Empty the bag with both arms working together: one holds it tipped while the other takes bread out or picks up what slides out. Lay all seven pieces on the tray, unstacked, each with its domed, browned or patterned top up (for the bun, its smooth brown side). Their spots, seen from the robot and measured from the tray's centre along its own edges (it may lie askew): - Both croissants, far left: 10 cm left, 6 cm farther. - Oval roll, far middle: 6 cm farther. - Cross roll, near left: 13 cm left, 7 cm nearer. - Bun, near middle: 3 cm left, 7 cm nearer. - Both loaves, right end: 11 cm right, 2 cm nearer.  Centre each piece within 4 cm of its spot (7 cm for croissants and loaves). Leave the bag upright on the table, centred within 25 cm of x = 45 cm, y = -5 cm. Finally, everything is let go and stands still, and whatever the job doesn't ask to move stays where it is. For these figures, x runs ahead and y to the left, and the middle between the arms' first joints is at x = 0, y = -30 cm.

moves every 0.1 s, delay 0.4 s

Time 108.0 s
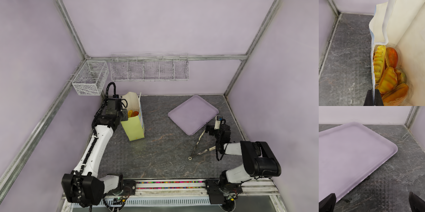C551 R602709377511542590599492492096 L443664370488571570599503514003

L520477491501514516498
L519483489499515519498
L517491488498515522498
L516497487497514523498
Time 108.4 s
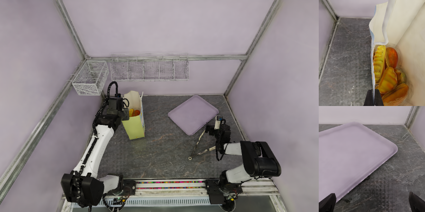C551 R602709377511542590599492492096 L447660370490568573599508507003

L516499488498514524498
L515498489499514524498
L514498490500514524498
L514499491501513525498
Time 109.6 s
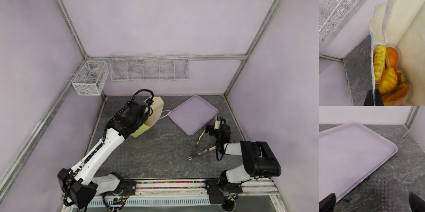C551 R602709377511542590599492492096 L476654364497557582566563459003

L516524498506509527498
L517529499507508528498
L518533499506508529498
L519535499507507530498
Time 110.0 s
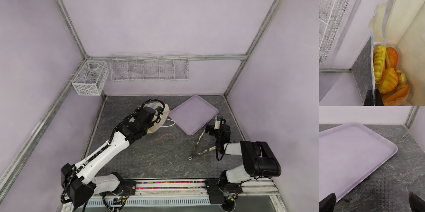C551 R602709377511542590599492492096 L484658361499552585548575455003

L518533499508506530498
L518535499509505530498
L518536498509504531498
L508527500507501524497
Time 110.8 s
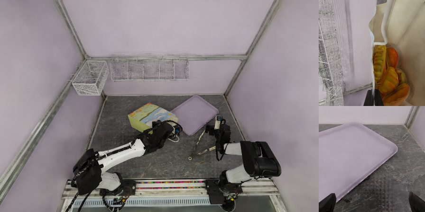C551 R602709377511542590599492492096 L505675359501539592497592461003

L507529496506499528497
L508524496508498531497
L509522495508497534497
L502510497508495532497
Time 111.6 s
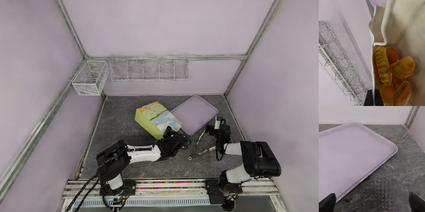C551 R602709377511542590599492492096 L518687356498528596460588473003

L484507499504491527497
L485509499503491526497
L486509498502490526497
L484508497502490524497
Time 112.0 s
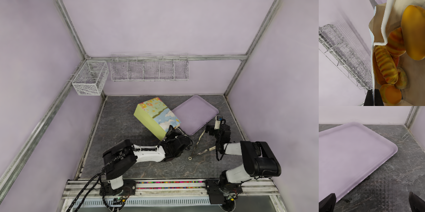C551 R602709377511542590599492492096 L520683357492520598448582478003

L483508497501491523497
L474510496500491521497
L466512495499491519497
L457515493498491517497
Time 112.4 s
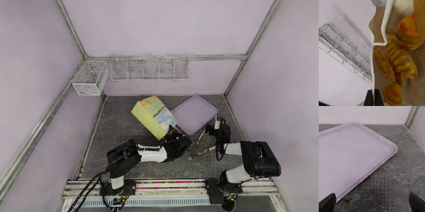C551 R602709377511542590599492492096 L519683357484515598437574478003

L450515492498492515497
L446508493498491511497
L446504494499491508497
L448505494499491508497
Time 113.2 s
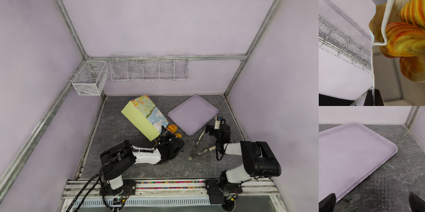C551 R602709377511542590599492492096 L503682355475511596431568474003

L451512492497491509497
L454513492496491511497
L455515492495491512497
L457516492494491514497
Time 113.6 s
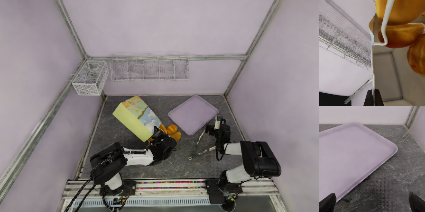C551 R602709377511542590599492492096 L491682354469510595433568471003

L458517491493490515497
L460517491492490517497
L461518490491489518497
L460521489491489519497
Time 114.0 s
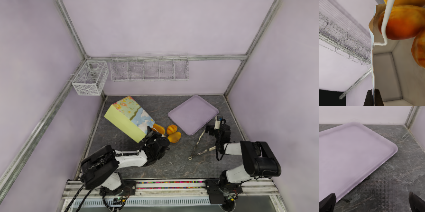C551 R602709377511542590599492492096 L481681354463510592435568467003

L460522489490489520497
L460522488490489520497
L461520489489489520497
L461519488489489521498
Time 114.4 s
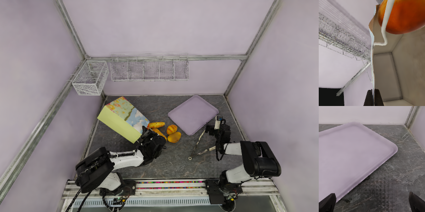C551 R602709377511542590599492492096 L473681353455509589435564460003

L461519488488489521497
L461520487487489522498
L463519487487489521498
L462520486486489521498
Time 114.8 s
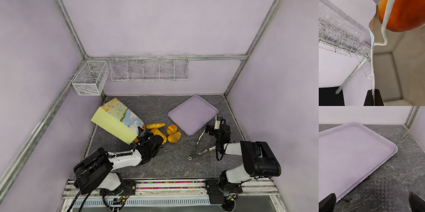C551 R602709377511542590599492492096 L467682353448508585434560454003

L463521486485489520498
L469520486486491519498
L471519486487492517498
L473517486488493515498
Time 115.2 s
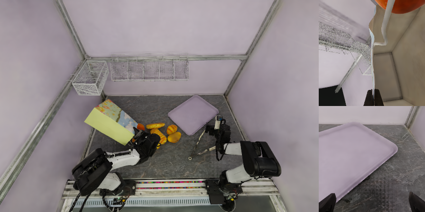C551 R602709377511542590599492492096 L459683352440506580434553446003

L473516487489493513498
L474515486490493513498
L476516486490494512498
L476516486490494512498
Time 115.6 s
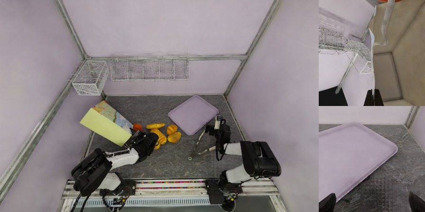C551 R602709377511542590599492492096 L454684352435506576435546440003

L475516486490493512498
L477517486490494512498
L480517486490495512498
L483517486490496512498
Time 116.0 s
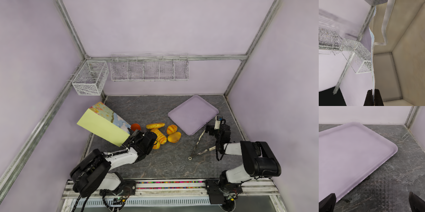C551 R602709377511542590599492492096 L451684352432506573437546438003

L483516486490496512498
L484516486490496512498
L484516487490496512498
L486513488491497511498
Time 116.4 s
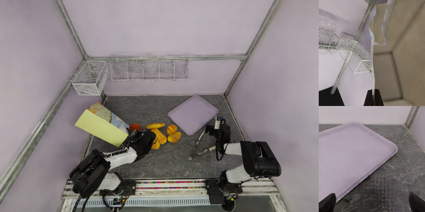C551 R602709377511542590599492492096 L449684351431506572438545436003

L491509492492498508498
L495506495494499506498
L498503498496500504498
L499502499498500502498
hold
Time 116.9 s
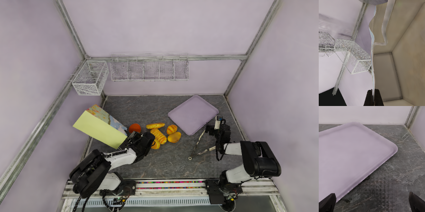C551 R602709377511542590599492492096 L446687349428505569437538432003

hold
R493498499498501501495 L500496500
R486496498496502502495 L501492500
R474492497492504503494 L501483499
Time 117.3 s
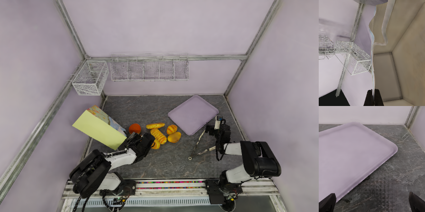C551 R602709377511543590599492492095 L445687348428505569436534431003

R466487498490508505500 L501474498
R469486499490510505500 L502469499502501498498
R472494494487512505500 L503467498503502497498
R474502490484514505500 L503469496502503498498
R472503488483515505500 L503469495501503498498
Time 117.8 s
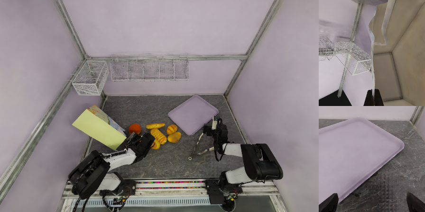C551 R592707376508548588600493494089 L444685347428505569436531430003

R469502489484515505500 L505467494502505497498
R470507488482515504500 L506466493502505496498
R472511486481515503500 L506468492502506496498
R472511485482515503500 L506470492501506496498
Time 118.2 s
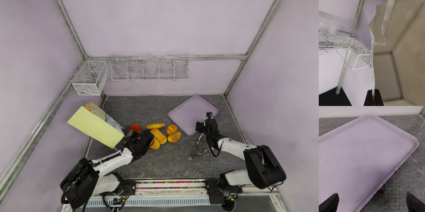C551 R576703376510558581599498489089 L444675346429505570436535432003

R471509485482515502500 L505473491501506496498
R471508485483514502500 L504474491501506496498
R471507485483514502500 L503480492501506496498
R471507484483514501500 L503484493501505496498
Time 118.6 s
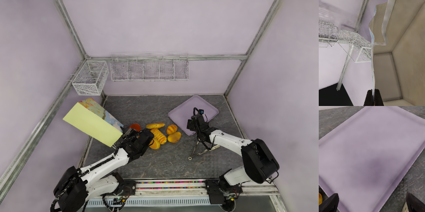C551 R564704374512569571598501483089 L445666344432505573434538435003

R472507484482514501500 L503488495501505496498
R470508483482513501500 L504490498501504496498
R469509480481512501500 L504493500501503496498
R469510479481511501500 L504494501501503496498
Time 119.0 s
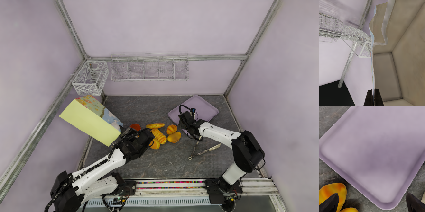C551 R550704373513579560596504474089 L445660342435505576432540439003

R483510480484509500500 L505495501500503497498
R488511480485508499500 L505495501500503496498
R491510481486508498500 L505496502501502496498
R486509486487507499500 L505497501501502496498
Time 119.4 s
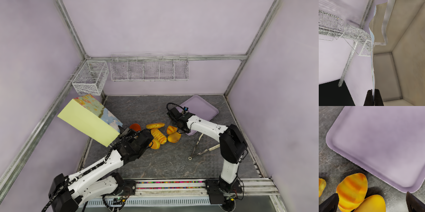C551 R536705372514587548594504465089 L445659341436505576431540439003

R486509485488505499500 L503499501500502497498
R491509484489505498500 L502502501
R496508485490504497500
R497507487491504497500
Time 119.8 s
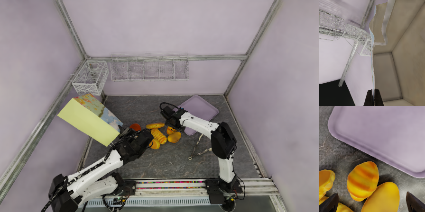C551 R529706370513591538591504459089 L446657341437506577432542441003

R498506488492503497500
R498506488492503497500
R497506488492503497500
R498506488493503496500
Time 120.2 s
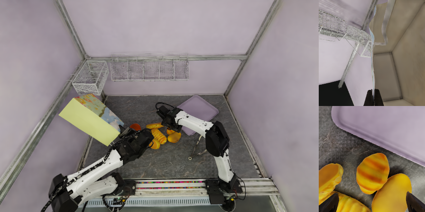C551 R524708369512594533590504457089 L447657341438507578431542441003

R501506488494502496500
R504506488494502495500 L500502499
R506505490495502495500
R506504491495502495500
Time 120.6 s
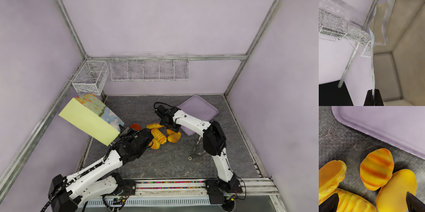C551 R521708369511595530589504455089 L447657341438507578431543442003

R506504491495501496500
R506504491496501496500
R506504492496501496500
R504503494497500497500
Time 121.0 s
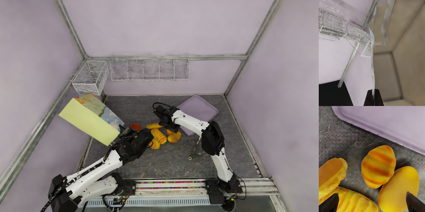C551 R520708368511595529589503454089 L446657341438507578431543442003

R503502497 L500498500
R502501499 L500498501
L500497501
L500498501
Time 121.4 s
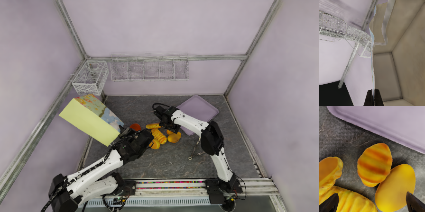C551 R522709366515596525589499454089 L446658341438508578431542441003

L500498500
hold
hold
hold
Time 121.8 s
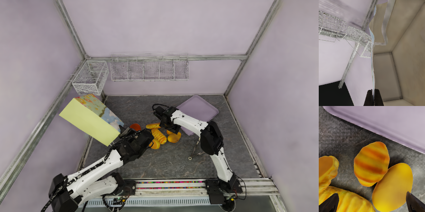C551 R522709365515596524589498454089 L447658341438507578431542441003

R502502504501503500495
R503505507501506500495
R507513515501512500492
R510521521501517500492
R514529524500518500495
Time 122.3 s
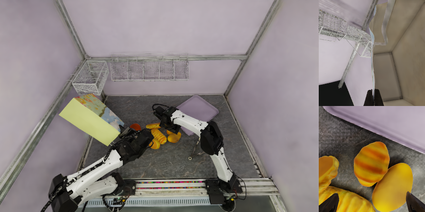C551 R522709365515596524589498454087 L447657341438507578431542441003

R517534524501516500500
R514533519502511500500
R509531515502507501500
R507527509501504500500
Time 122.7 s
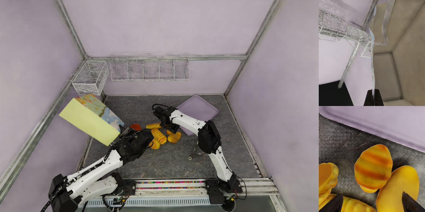C551 R523715369518596522583497444077 L447658341438507578431543441003

R506524507
R506517505501502500495
R506512503501502500495
R506509502500501499492
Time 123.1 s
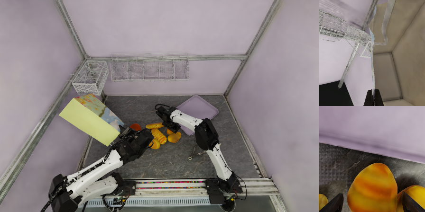C551 R526723374519596521578498438077 L446658341438507578431542441003

R505505503500501499492
R505504502500501499492
R505504502500501499492
R505504502500501499492
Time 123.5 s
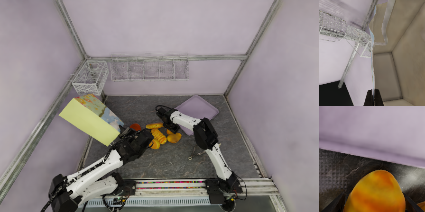C551 R526727375519596522578499437070 L446658341438507578431542441003

R504503500500501499492
R503496499499499499492
R501487497499497499492
R500469497499493499495
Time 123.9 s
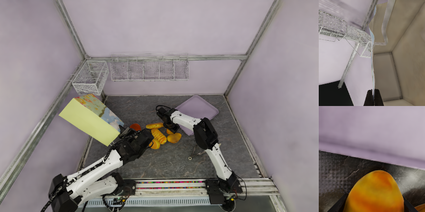C551 R527727375519596522578499437059 L446658341438507578431542441003

R498452496500489499495
R499442502501483500506
R499437507502479501500
R502442512502475502500
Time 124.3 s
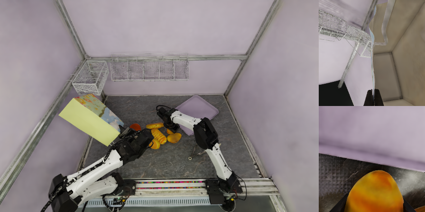C551 R527727375519596521578498438058 L446658341438507578431542441003

R505449516502473503500
R507461517502472502500
R505467518502470503500
R502472519503469504500
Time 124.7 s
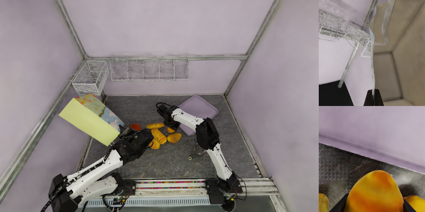C551 R528717376518596523587496451058 L446657341438507578431543441003

R500474519503468505500
R500476519503468505500
R499476520504468505500
R498476520504468505500
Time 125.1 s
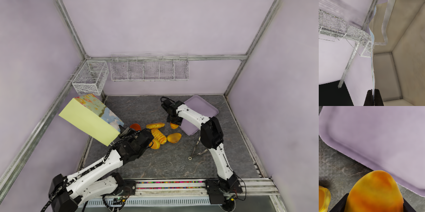C551 R532712381513596524596494473058 L446657341438507578431543441003

R498476520504468505500
R497476520505468505500
R496476522505468506500
R494476524506469506500
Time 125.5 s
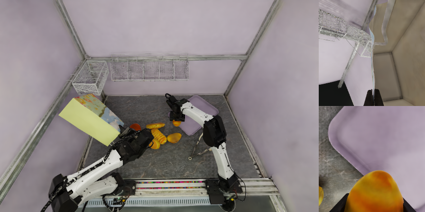C551 R537713387505597523600494503058 L446657341438507578431543441003

R493478524506470506500
R492485519505475505500
R492493514503478504500
R492496511502481504500
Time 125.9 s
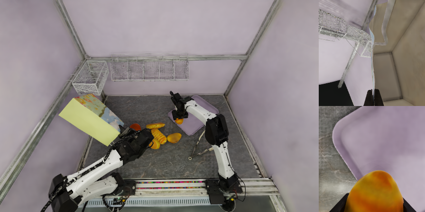C551 R540710393496597523596496529058 L446657341438507578431543441003

R492493512503483504500
R493491513503484504500
R492489511503488504500
R492490509503488504500
